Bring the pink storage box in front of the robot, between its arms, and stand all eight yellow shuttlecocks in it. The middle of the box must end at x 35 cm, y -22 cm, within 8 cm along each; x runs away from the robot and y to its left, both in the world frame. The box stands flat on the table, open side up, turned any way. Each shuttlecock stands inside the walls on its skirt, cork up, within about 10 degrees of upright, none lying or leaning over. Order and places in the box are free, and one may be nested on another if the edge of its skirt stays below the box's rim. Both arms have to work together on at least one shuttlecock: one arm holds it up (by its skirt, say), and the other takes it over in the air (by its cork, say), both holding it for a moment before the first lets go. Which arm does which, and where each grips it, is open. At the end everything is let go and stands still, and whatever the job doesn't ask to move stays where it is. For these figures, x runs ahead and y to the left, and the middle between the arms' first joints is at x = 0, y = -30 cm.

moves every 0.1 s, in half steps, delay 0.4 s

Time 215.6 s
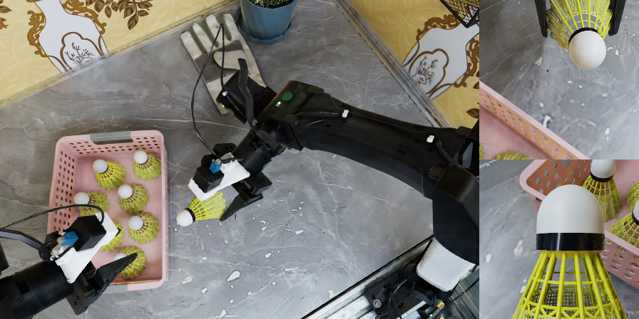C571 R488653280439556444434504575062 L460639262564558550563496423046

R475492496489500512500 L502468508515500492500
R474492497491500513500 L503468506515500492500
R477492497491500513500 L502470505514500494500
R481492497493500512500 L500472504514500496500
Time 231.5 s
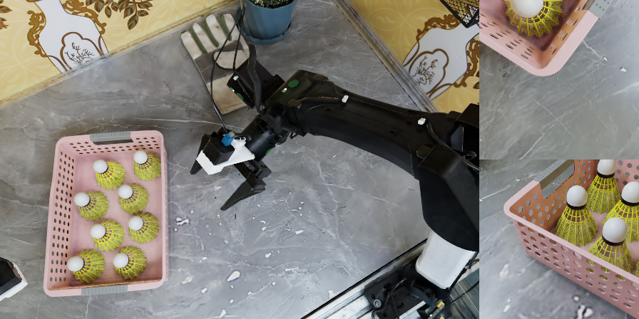C571 R489651286431541440436504576081 L415641235517598512564498423059

done
